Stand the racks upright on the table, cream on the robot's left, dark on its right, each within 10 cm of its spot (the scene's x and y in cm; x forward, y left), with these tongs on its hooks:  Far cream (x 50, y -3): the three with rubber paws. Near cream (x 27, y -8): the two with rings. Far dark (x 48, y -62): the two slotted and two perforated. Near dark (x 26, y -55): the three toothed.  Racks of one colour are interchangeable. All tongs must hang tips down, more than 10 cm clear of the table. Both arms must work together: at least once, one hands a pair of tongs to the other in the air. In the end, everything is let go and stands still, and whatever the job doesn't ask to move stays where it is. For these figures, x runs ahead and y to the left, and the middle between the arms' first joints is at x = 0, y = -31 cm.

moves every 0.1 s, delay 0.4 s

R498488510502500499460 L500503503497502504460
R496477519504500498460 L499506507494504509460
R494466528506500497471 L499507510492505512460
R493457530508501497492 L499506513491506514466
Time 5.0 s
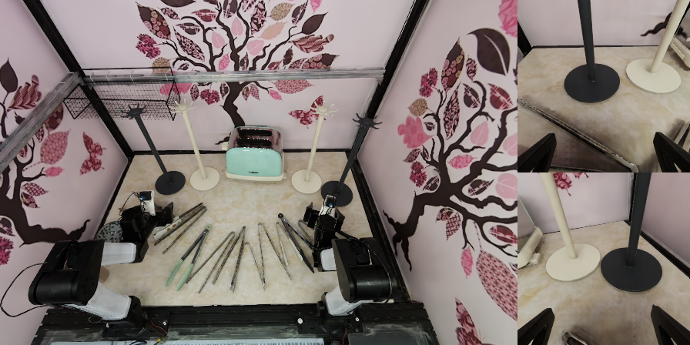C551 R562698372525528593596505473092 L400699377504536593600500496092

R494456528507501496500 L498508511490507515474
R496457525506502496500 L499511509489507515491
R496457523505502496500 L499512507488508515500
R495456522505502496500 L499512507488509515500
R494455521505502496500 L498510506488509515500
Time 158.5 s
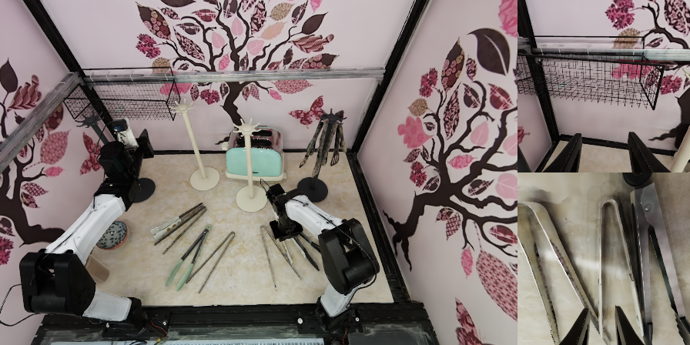C551 R523708344501600499596499529026 L401627404487499599599500513044

L541515509497503501500
L537516508497502501500
L531515508497502501500
L524516510497501501500
L520516512497501501500
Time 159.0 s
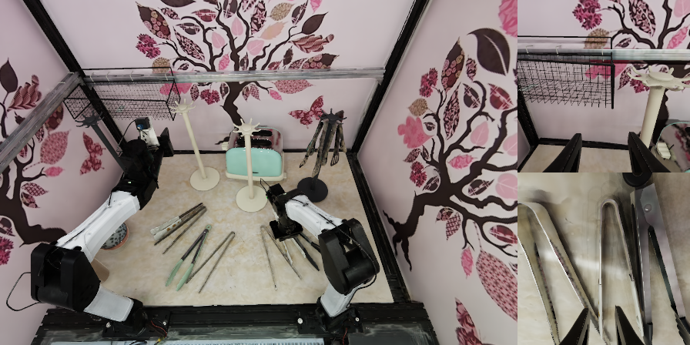C551 R523708344501600499596499529026 L418628405494499600600500506044

L517516513497500501500
L515516513497501501500
L515516512497501501500
L514516511497501501500
L515517511497501501500
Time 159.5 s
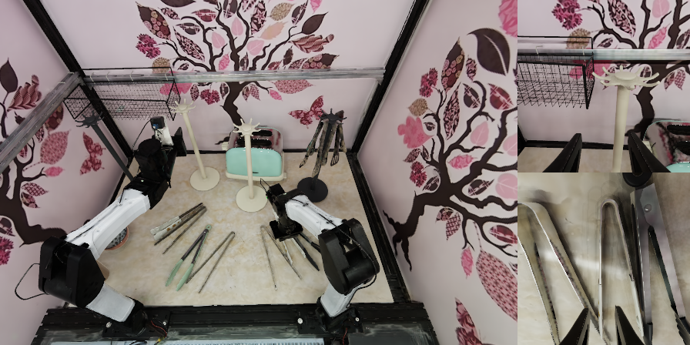C551 R523708344501600499596499529026 L428628406497499600600500503044

L516517511497501501500
L513517510497501501500
L510517509497501501500
L508516507497501501500
L507516507497500501500
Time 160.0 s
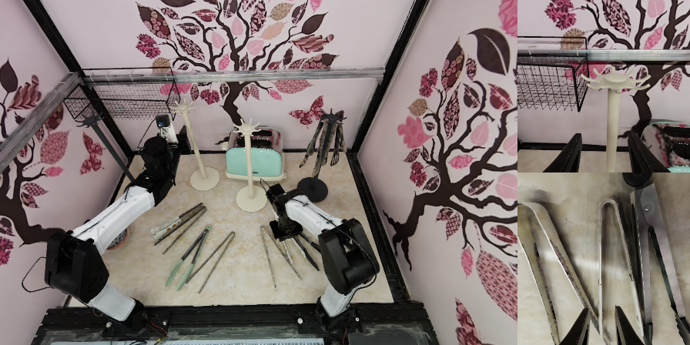C551 R523708344501600499596499529026 L432628408498499600600500502044

L507516507497500501500
L507516507497500501500
L507515506497501501500
L504509504
L501503501
hold
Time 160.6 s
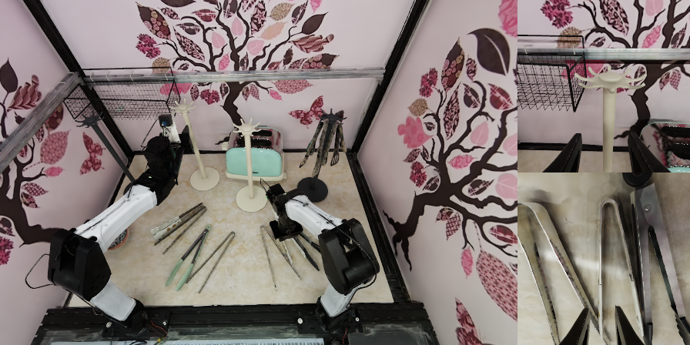C551 R523708344501600499596499529026 L433629409498499600600500502044

hold
L500499511
L499499523
L499500532
L498505536
L495508536
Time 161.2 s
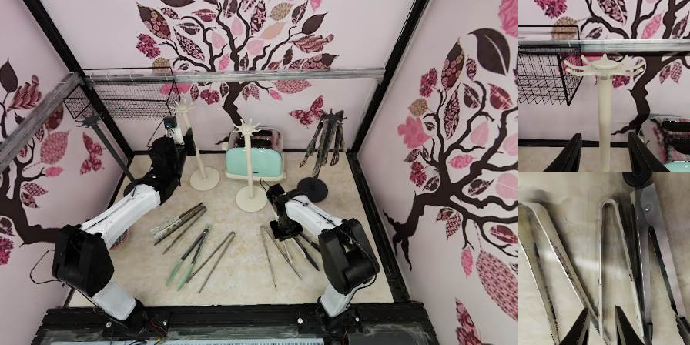C551 R523708344501600499596499529026 L435632411499502600600501501044

L496508535
L497507523497501501500
L498508512497501501500
L498508503497501501500
L498506502
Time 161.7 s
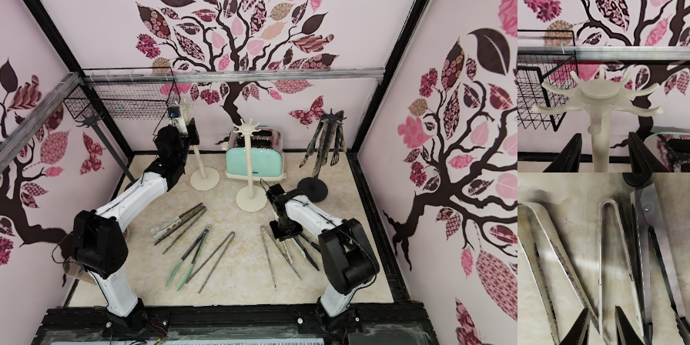C551 R523708344501600499596499529026 L435630423498499600600500502044

L498506502497501501460
L498506502497501501460
L498506502498501501476
L501505501498501501482
L502505501498501501482
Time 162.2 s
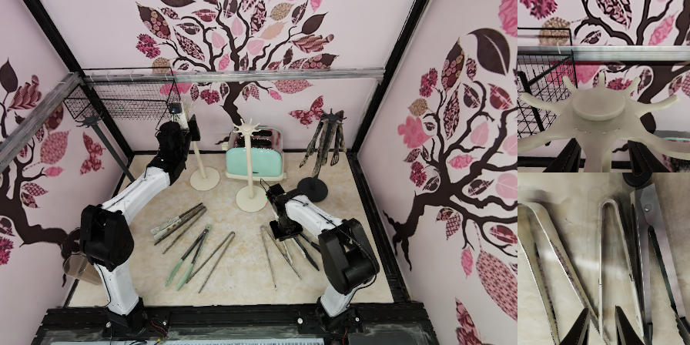C551 R523708344501600499596499529026 L435631427498499600600500502044

L502505501499501501482
L502505501
L502505500
L496497501501501501490
L490488501503501501490
L485480497503502501490
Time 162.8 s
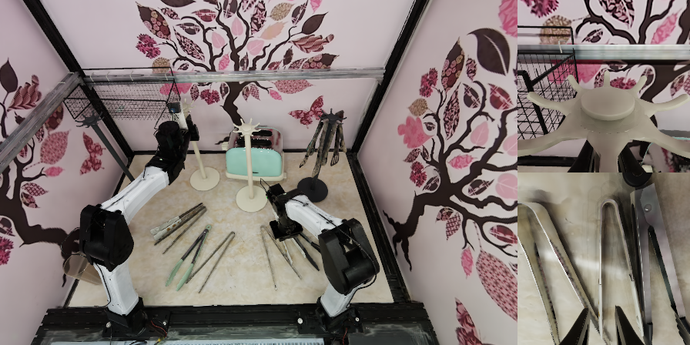C551 R523708344501600499596499529026 L434631428498500600600500502019

L482472493503502501490
L481461479503506501490
L482450465503510501490
L479449458503510500490
L480449458505509500490
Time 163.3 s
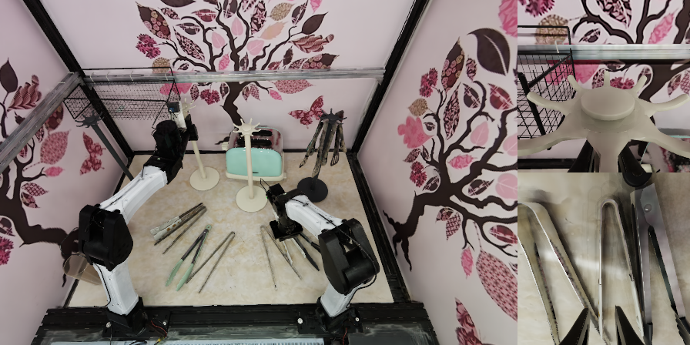C551 R523708344501600499596499529026 L434631428503501600600500497019

L484450463508508499490
L489449470511507498490
L492448473513505498490
L493450477514503498490
L494453479514501499490
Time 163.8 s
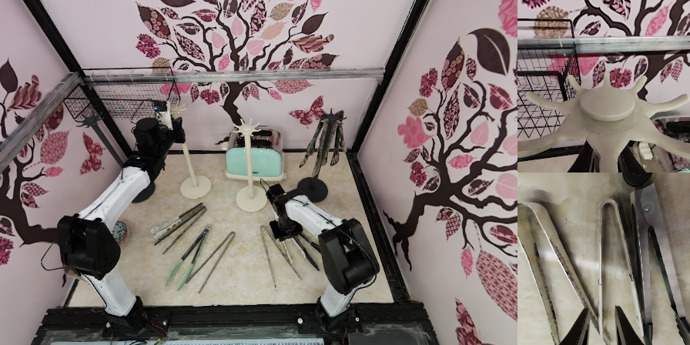C551 R523708344501600499596499529026 L428630423513510599599500487019

L494456481514500499490
L493459483514500499490
L492462484513499498490
L493462485513499498490
L493462486513498499490
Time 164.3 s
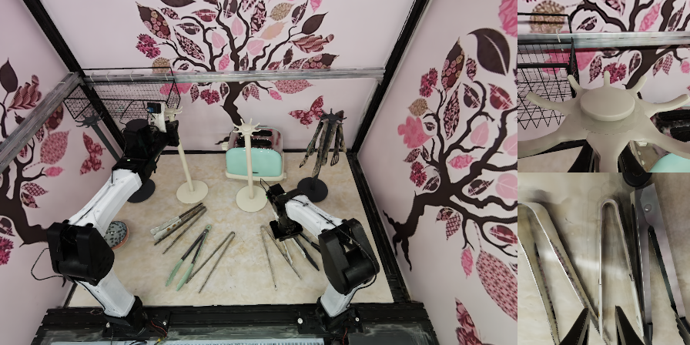C551 R523708344501600499596499529026 L425630419520514597598499480019

L493461487512498499490
L493461488512498499490
L494461488512498499490
L494461488512498499490
L494462488512498499490
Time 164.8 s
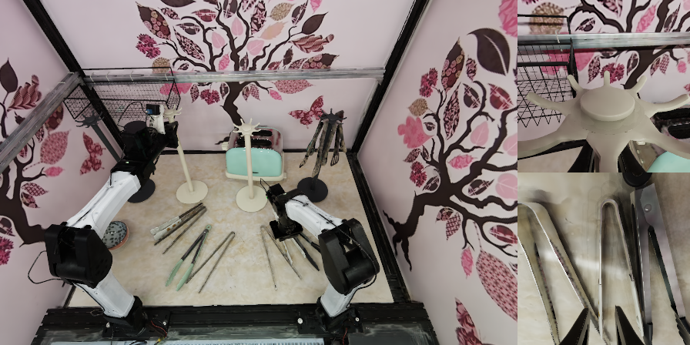C551 R523708344501600499596499529026 L425630417522512597598499478019

L494463490512498499490
L495463493512498499490
L497466495511498499490
L499472498510499499490
L500479500508499499490
L501485501506500499490
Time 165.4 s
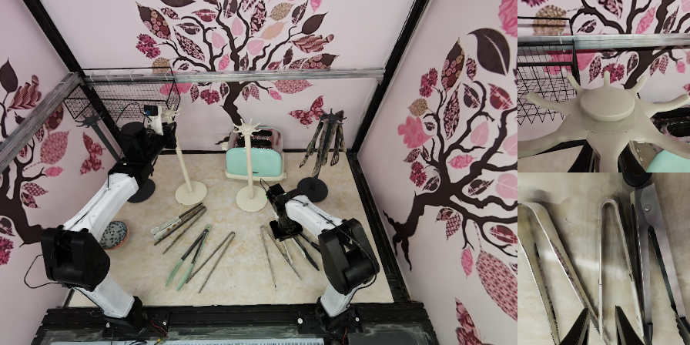C551 R523708344501600499596499529026 L424628415522511597598499478019

L501490501504500499490
L501494501
L501496501
L501498501
L501499501
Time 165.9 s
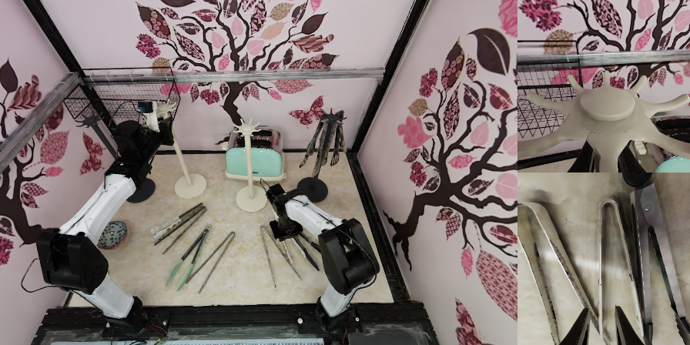C551 R523708344501600499596499529026 L423622414520504598598500480019

hold
L501507501
L501516501
L501523501
L501530501
L501532500497500500490
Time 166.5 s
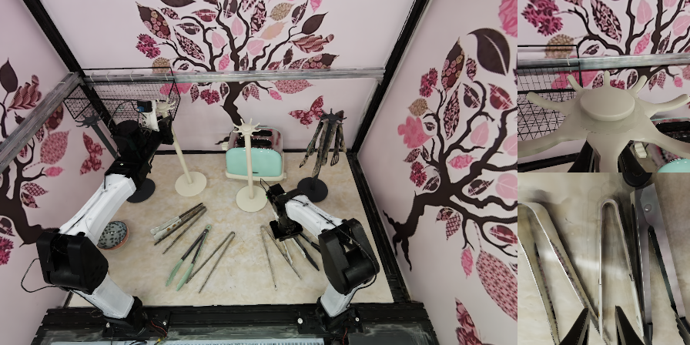C551 R523708344501600499596499529026 L423621414520502598598500480019

L501526500497500500490
L501521500
L501518500
L501520500
L501523500
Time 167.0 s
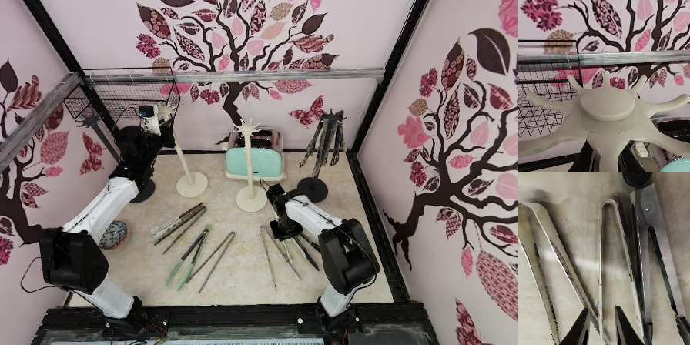C551 R523708344501600499596499529026 L423625414520501598598500480019

L501526500497500500490
L501525500497500501490
L502521500497500501490
L502518500497500500490
L501516500497500500490
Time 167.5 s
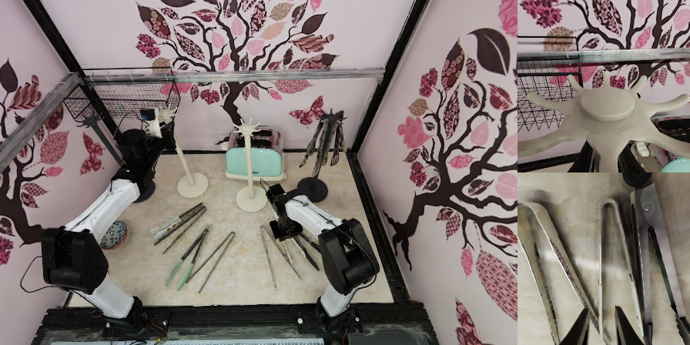C551 R523708344501600499596499529026 L423627414520499598598500480019

L501517500497500500490
L501517500497500500490
L501516500496500500490
L500512500497500500490
L500509501
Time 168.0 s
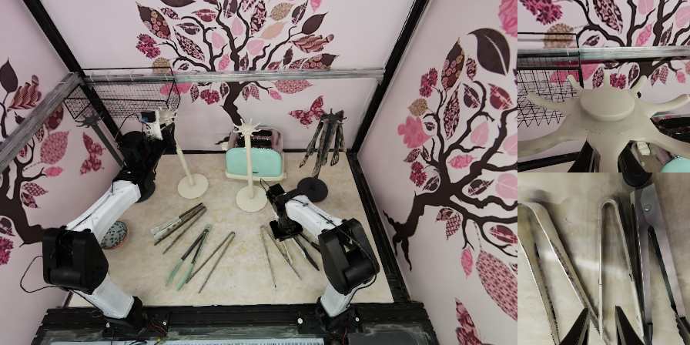C551 R523708344501600499596499529026 L423629414520499598598500480019

L500509501
L500509500
L500509501
L500509501497500501490
L501508501497500501490
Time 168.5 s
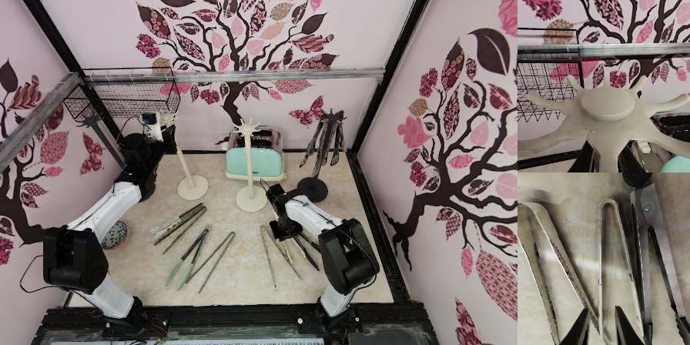C551 R523708344501600499596499529026 L423631414520500598598500480019

L501508501497500501490
L500509501497500500490
L500508501497500500490
L500508501497500500490
L500508501497500501490
L500508501
L500508501
L500508501
L500507501
L500507501
L500507501
L500507501
L500507501497500500527
L500507501497500500527
L500507500498500500523
L500504500
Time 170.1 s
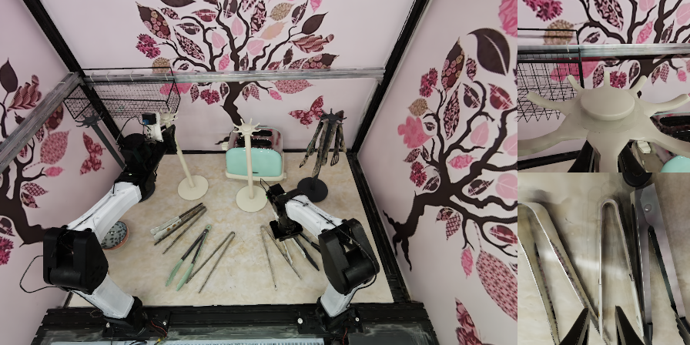C551 R523708344501600499596499529026 L423631414520499598598500480019

L500502500
L500502500
L501502500
hold
L497500486
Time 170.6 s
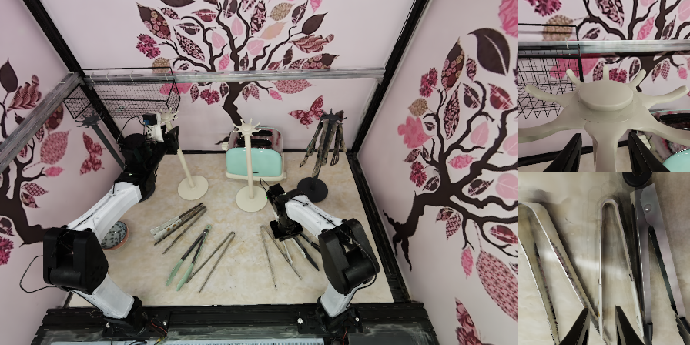C551 R523708344501600499596499529026 L423632414520501598598500480044

L494499471
L493497459500501501469
L495488453502501501469
L503496466497503507482
L511514480490505513500
L517533493483507517500
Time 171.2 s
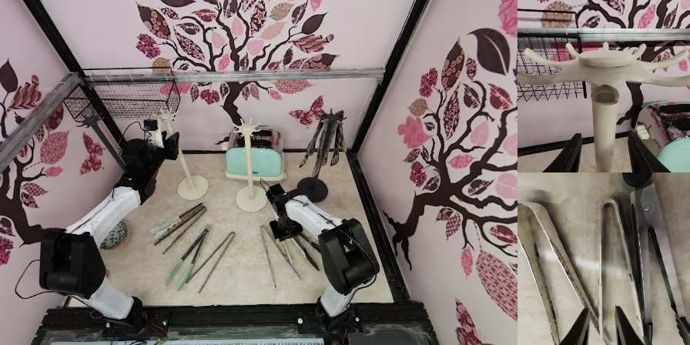C551 R523708344501600499596499529026 L422637409520505598598500480038

L520545496479508519500
L519543496479509519500
L516543497478509519500
L511547497477509518500
L508549496475508518500
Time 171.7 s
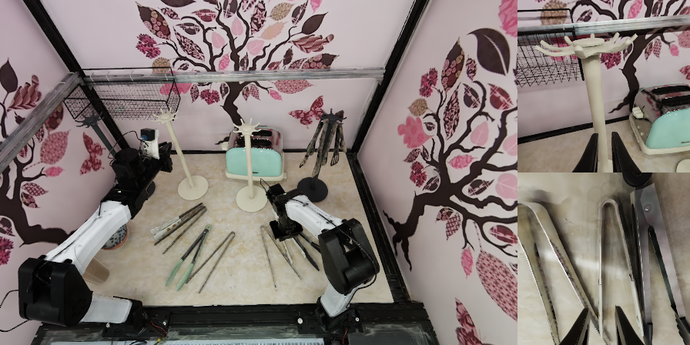C551 R523708344501600499596499529026 L423639398521514597597508477014

L505552494475508517500
L504551492474507516500
L502551490474507515500
L500550488474507514500
L498548486474507514500
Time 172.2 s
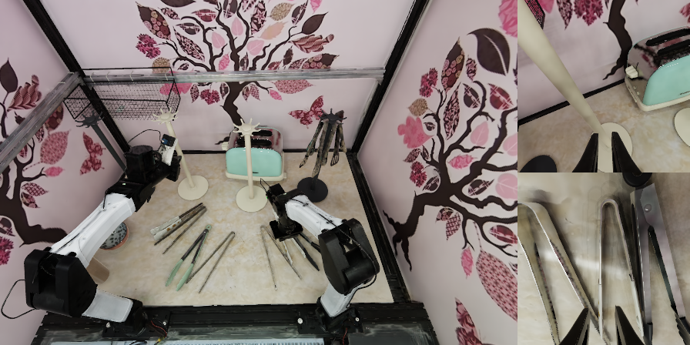C551 R523708344501600499596499529026 L427654397523543587591521465014

L497548483473507514500
L497546481473507513500
L496546479473508513500
L495545476472508513500
L494544475472508512500
